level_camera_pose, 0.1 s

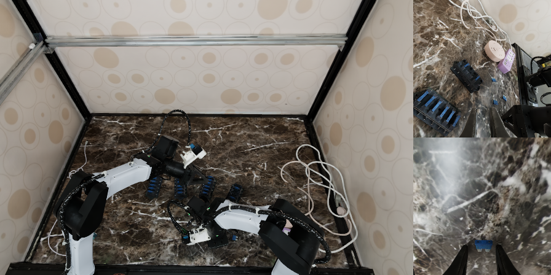R 24 915 252, 1 100 -1, -20 2 98, 34. L -16 794 427, 89 45 -12, 18 -57 -80, 15. Camera 929, -1 79 62, 100 1 0
R506729313501600499480502598034 L496698357589545488518443420015

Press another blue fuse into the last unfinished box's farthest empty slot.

R507730313503600498480503598034 L496698357589545488518443420016
